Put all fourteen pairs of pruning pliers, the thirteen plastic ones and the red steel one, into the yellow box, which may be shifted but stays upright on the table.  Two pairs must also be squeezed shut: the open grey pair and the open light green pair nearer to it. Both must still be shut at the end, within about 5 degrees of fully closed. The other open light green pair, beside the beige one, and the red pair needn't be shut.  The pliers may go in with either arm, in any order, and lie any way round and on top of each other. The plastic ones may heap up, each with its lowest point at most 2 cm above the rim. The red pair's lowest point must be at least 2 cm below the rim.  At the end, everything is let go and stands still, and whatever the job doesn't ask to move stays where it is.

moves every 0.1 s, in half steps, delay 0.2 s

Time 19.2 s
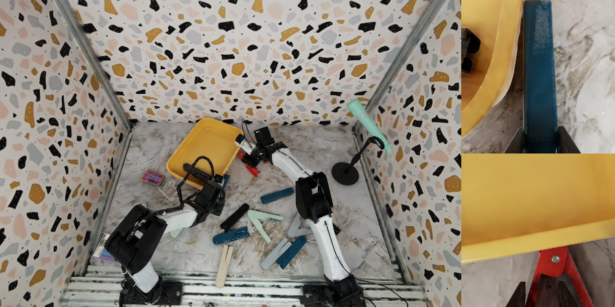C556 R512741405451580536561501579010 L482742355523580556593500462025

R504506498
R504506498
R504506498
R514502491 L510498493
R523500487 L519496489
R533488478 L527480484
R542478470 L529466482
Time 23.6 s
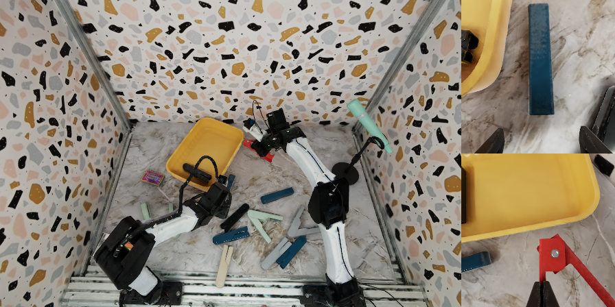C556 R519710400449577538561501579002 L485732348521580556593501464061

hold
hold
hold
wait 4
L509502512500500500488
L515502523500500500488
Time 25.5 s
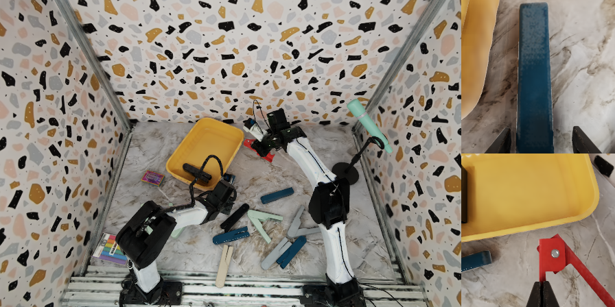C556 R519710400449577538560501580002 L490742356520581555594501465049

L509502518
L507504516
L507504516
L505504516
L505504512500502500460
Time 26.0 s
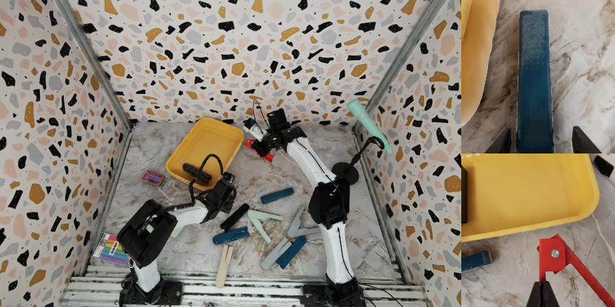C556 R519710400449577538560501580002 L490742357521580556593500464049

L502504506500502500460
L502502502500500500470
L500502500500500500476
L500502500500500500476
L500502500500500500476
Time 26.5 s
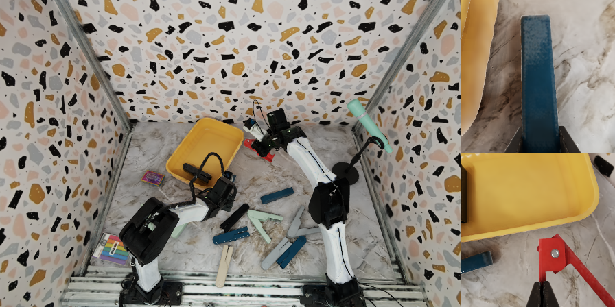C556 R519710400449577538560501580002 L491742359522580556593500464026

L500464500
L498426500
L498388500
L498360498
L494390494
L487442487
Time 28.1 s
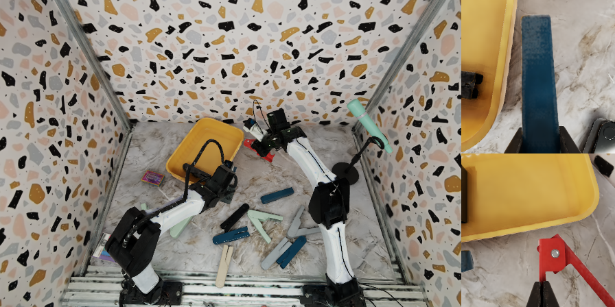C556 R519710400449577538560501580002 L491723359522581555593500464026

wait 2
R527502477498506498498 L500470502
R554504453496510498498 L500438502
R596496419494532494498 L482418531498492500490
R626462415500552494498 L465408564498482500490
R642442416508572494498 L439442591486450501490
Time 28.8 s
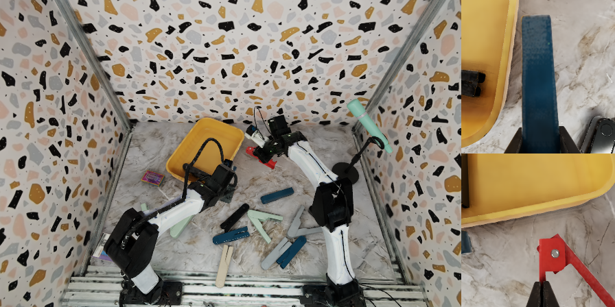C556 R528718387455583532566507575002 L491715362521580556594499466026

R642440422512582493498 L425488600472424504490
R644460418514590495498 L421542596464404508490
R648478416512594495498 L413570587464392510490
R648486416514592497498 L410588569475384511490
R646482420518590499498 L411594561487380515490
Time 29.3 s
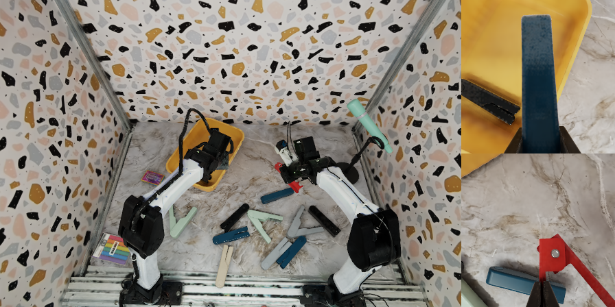C556 R555713363479585548593502537002 L480708387495584554599495516026

R629480433520574501498 L422618538497384518490
R613480442520558501498 L435636522505388522490
R586482463516538501498 L448638495503416520490
R565486474512522499498 L461624484503442518490
R538490490508512498498 L471590478501468516490
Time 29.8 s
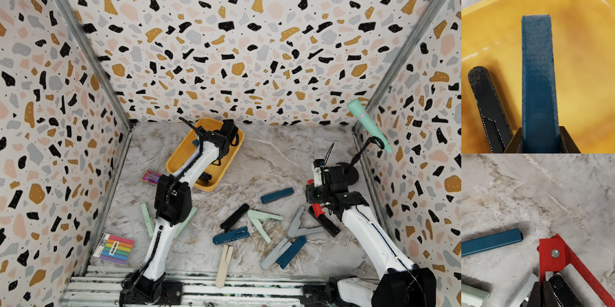C556 R577711347499581559600501500002 L470730398461582541569498572026

R520492499506506498498 L481568485501482514490
R508494506 L487554491499492512490
R506494506 L491548490495496512490
R506494506 L491544486493498512490
R506492508 L491540484491500513490
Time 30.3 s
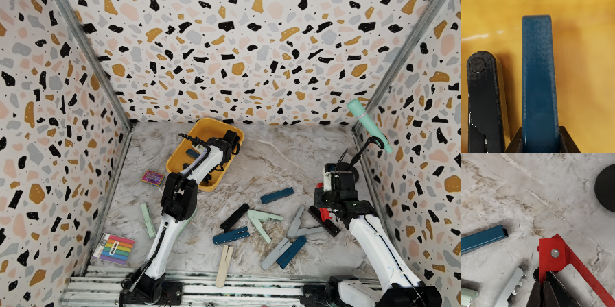C556 R580711345501580560600501497002 L468736398455581539561496579026

R506492508 L491538484491500513514
R506492506 L491538484489502513514
R506494504 L493534484491502511513
R504496502 L497526486492502508500
R502498502 L499514490494502504500
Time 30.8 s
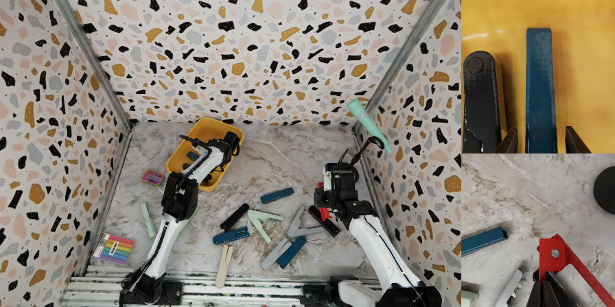C556 R580710346502579561600501496002 L467740397452579537560499580038

L504502496
L502496498
L500494498
L500460500504502498500
L500426500510504497500
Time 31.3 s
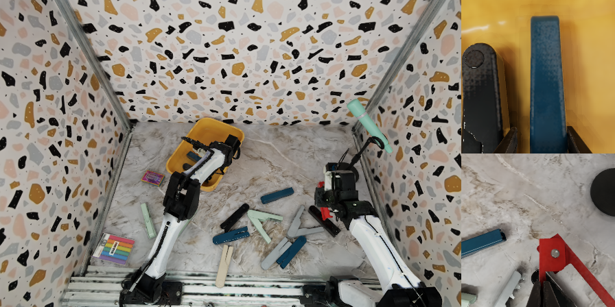C556 R580710346502579561600501495002 L467741396451579536561501579038

L506382498502524498500
L512338495494546496500
L529334484478574497510
L545354474464594498510
L560400461456610500512
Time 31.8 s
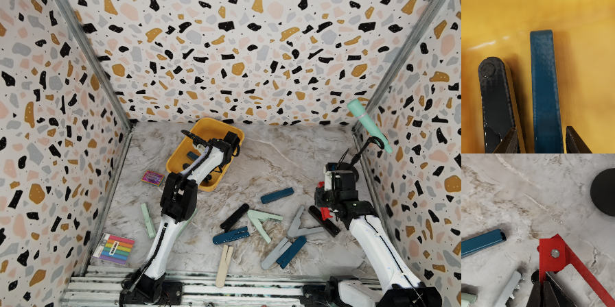C556 R580710346502579561600501495002 L468728395455580540573506569042

L571440448450620503507
L581468438448626503510
L586478433450630501507
L581482436460614498507
L575478440470598494500
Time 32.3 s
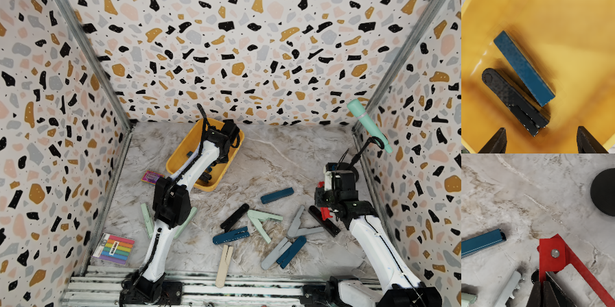C556 R580710346502579561600501495002 L478719387477591535597522504060

L558478455479566491500
L544480468485542491500
L529480480491522490500
L522484493495512490500
L518490499497506490500
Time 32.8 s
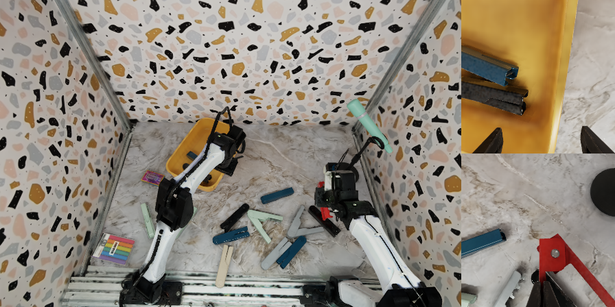C556 R580710346502579561600501495002 L486720379488596525590521461063

L518498501499504490500
L518500501499504490500
L516500501499504490500
L516500499497504490500
L516500499497502490500
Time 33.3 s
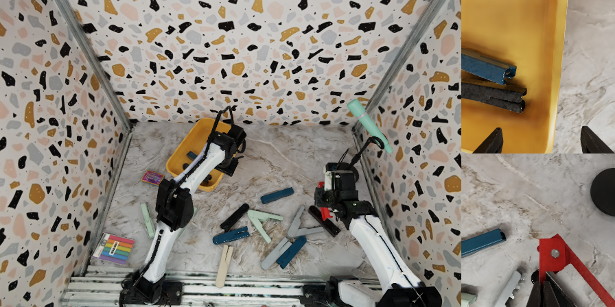C556 R580710346502579561600501495002 L486720379488596525589521460063

L516500499497502490500
L516500499499502490500
L512500501500502492500
L510498501500500494500
L506498504
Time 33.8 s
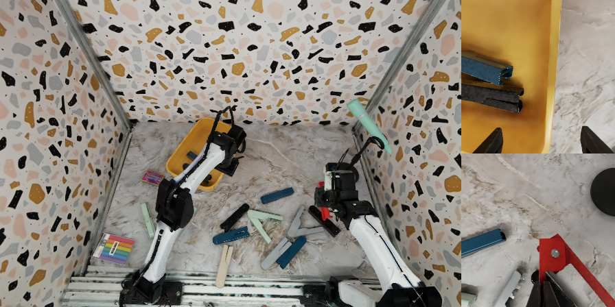C556 R580710346502579561600501495002 L487720378491597524589519459063

L504496504
L502496506
L502496506
L500496506
L500496504
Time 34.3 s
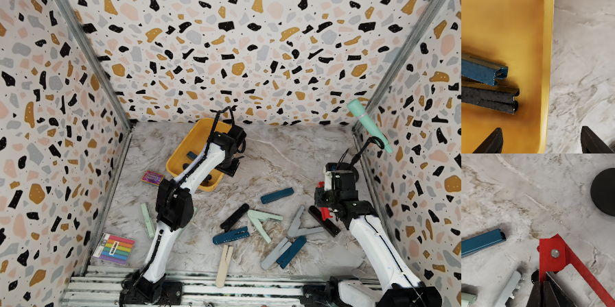C556 R580710346502579561600501495002 L488720378492597523589517459063

hold
hold
L492522508502502500500
L487544517502506500500
L485564519500506500500
L487560521
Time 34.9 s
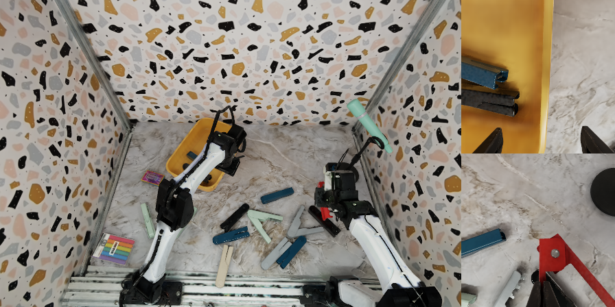C556 R580710346502579561600501495002 L489723379493597524589517458063

L491542523
L493536518
L494530508
L492522502
L490518499
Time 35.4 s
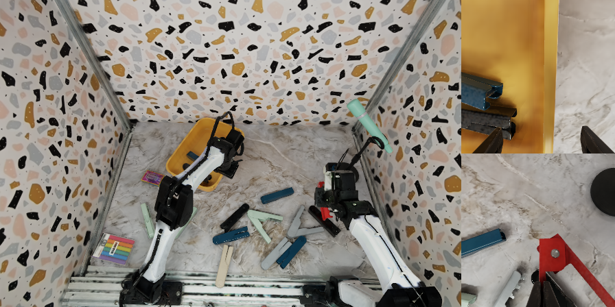C556 R580710346502579561600501495002 L488730382494596526588517456063

L490514497
L488514495
L488514495
L490514495496500502460
L494508496498500500460
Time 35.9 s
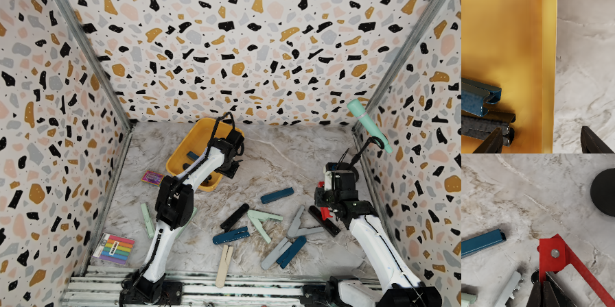C556 R580710346502579561600501495002 L488731383494597525588517456063

L498502498500500500460
L500498500500500500476
L500494502502500500487
L498494502502498500493
L498494502502500502493
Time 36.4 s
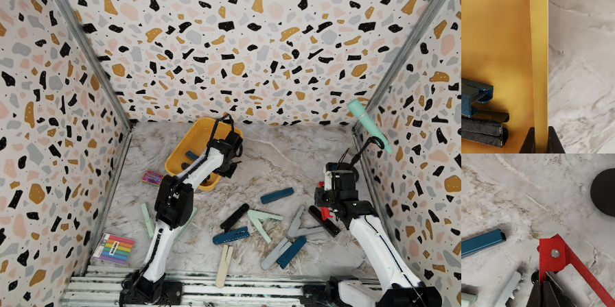C556 R580710346502579561600501495002 L487733382494597524588516456008

L498494502502500502493
L503476488502506500493
L507458476502512500493
L513460449502524500493
L518462427502534500493
L527462408502546500493
L541462404504556498493
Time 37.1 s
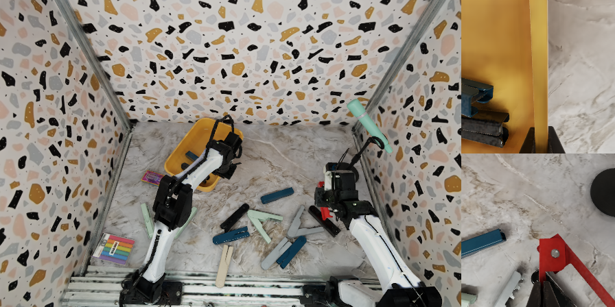C556 R580710346502579561600501495002 L486733377495597523586516451008

L547464405506562496493
L547464413508564494493
L544464425508560492493
L543462436509558489493
L539462452509548489493
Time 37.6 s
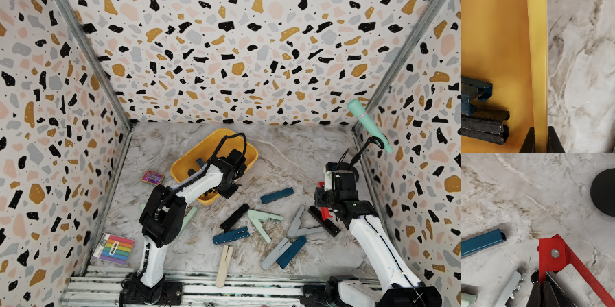C556 R580710346502579561600501495002 L490733357500598520565515426008

L538462464509542489493
L535476482511530487493
L530492496511520487493
L526490503511512487493
L524486507509508489493
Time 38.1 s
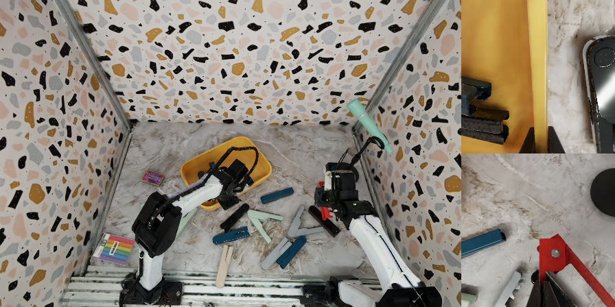C556 R580710346502579561600501495002 L492733349504598519548515414008

L524486507509506489493
L524486507509506489493
L524486507509506489538
L524486507509506489538
L522486505508506492528
L510488497
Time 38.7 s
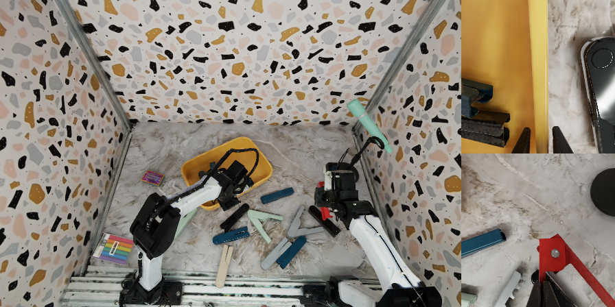C556 R580710346502579561600501495002 L494733351508597523547517413044

L502490494
L496496492
L496500492
L491480484
L489454479
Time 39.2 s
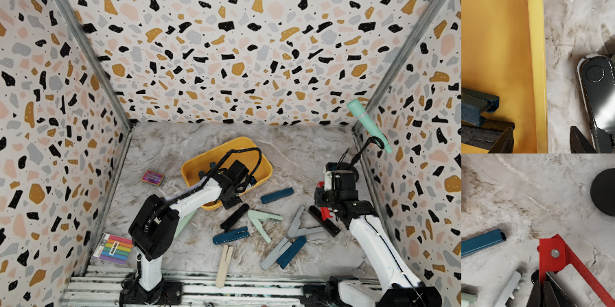C556 R580710346502579561600501495002 L496731351511596525546518413045

L487426475
L489404475
L495424484
L493458488
L494490492494496504500
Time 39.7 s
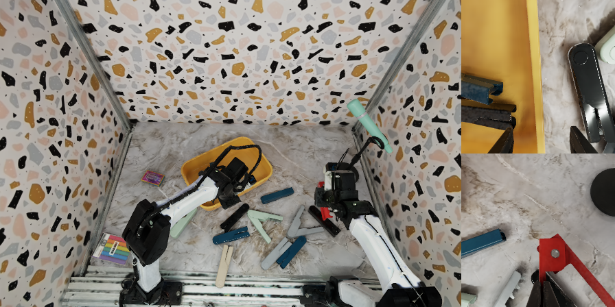C556 R580710346502579561600501495002 L495719348511596526545518412045

L494504494494496504500
L498502498496496502500
hold
L502500504
L502502504
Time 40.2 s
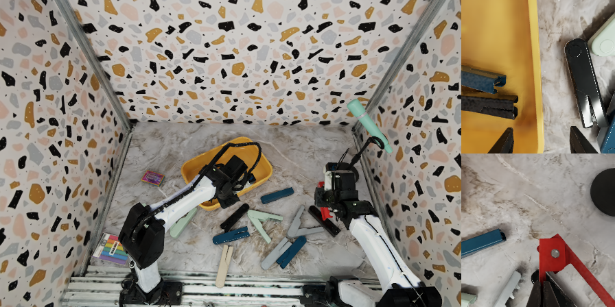C556 R580710346502579561600501495002 L493717346510596524545517413045

L502506502
L500510500
L500510500
L500506500
hold
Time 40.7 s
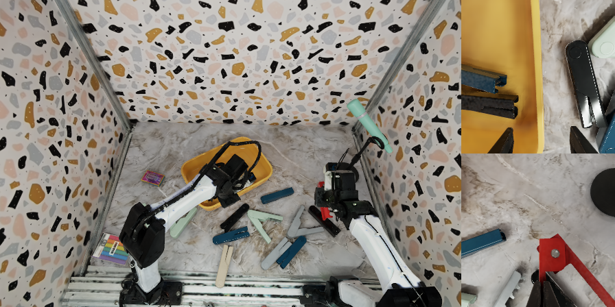C556 R580710346502579561600501495002 L494717347510597524546517413045

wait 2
R481478513 L468498496500494500500
R459458528498498500498 L437494491498490498500
R417452561498496500498 L385490482496462494505
R388464580498494500498 L349476480497434486505
R373490587496496500498 L331468479501412482507
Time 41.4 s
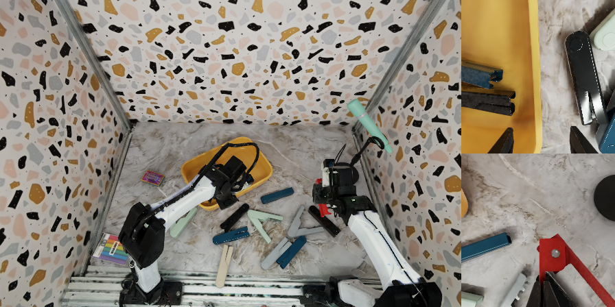C556 R574704352500579562600501499002 L487719345507598521550514415047

R373504589496498498498 L330470475501400480505
R375504591498498498498 L332478471499396480507
R373498597500498498498 L334486467495396480500
R373498597502496500498 L348490466495410482505
R373502595500496498498 L366494465495426486500
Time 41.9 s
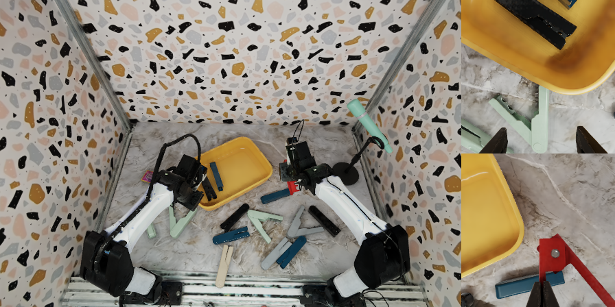C556 R541702374492580560599501511002 L448713342503597526594506467058

R373514591502494498498 L400496467495454490500
R373524591502494498498 L424500470496474494500
R384558580502496498498 L461502476498490496500
R394584574500498498498 L483504481
R438628543496502494498 L495504484
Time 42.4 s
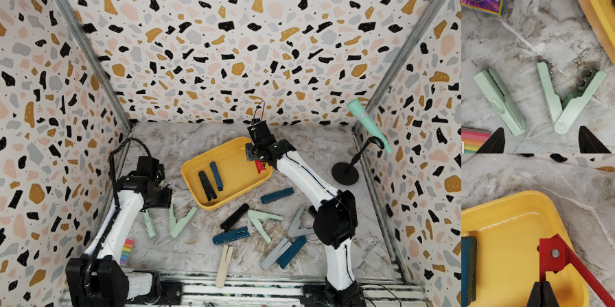C556 R515703394486576563598503519002 L431712339500597525600501497060

R475656519494504492498 L497502486
R502650502494506492498 L497502486
R504630506498508496498 L497502486
R499596514504506500498 L495502488
R501578514504506502498 L496502492
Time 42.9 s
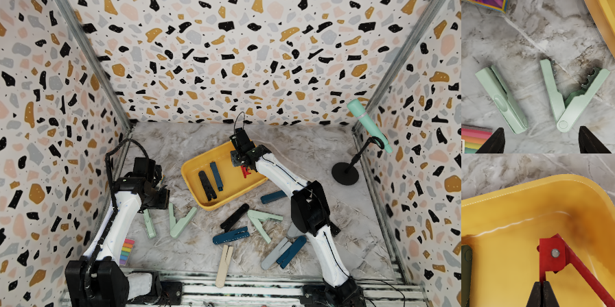C556 R507731398488581557598500521002 L431712338501597525600500495060

R503550512504506502498 L498502496
R502532508504506500498
R502524504502506500498
R504526500
R508528500500506498518
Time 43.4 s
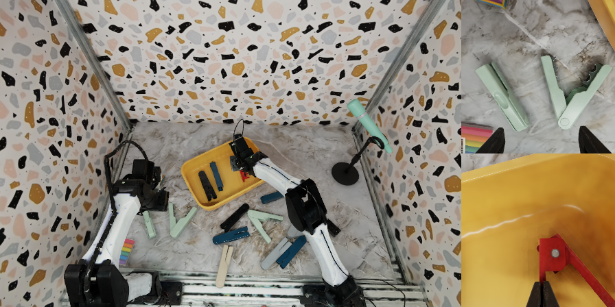C556 R506735399487579559598501521002 L430712337501597525600500495060

R508528498500506496518
R508528496498504496514
R508524496
R506518496
R504510496
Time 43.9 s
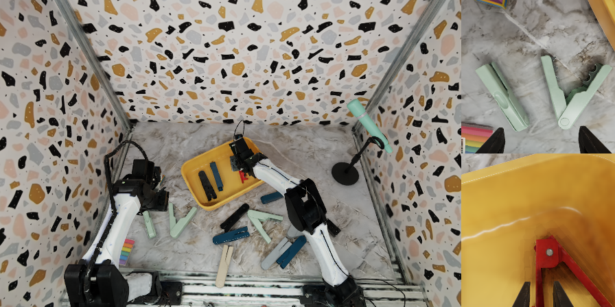C556 R507737400488579560598500519019 L430712337501597525600500495060

R502502496
hold
R500494500
R500492500
R498492500
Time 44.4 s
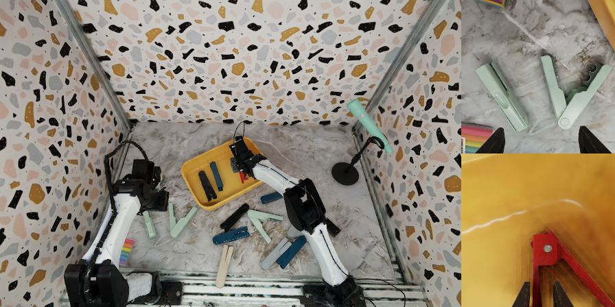C556 R507739399489580559598500518019 L430712337501597525600500495060

R498490498
R498458498
R500426500
R506370498500498500500
R508322496502494500500
R544332464491466486508
R580356428481438473508
R611400404472410463512
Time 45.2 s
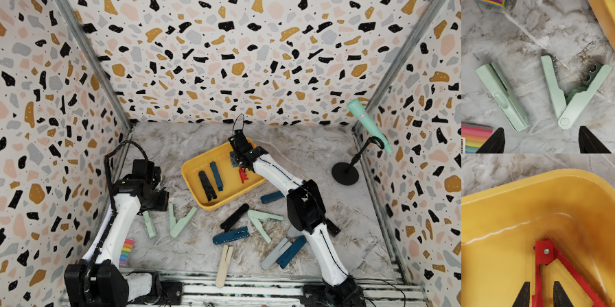C556 R506724400489580559598498521023 L430712337501597525600500495060

R619432399468392462508
R610464394468378466512
R596484387466368472508
R588494379469360482512
R586488379473358491508
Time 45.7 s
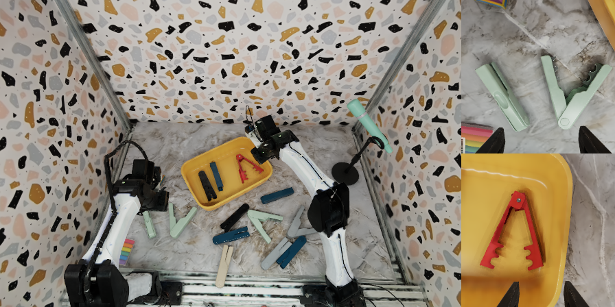C556 R533713386482593531565487575043 L430712337501597525600500495060

R584494381478356503512
R580500381483356513508
R560520395485374521508
R543534408489394525500
R514532431493424524500
